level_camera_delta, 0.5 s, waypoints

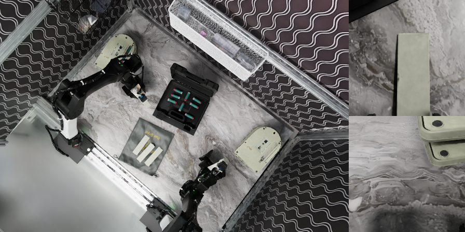R 217 1061 -82, 60 50 63, 67 10 -73, 93. L -181 1068 256, 31 90 -32, -77 4 -63, 46. Camera 1096, 0 99 13, 100 0 0

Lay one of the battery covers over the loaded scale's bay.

R500500500500500500500 L498509492498500503501
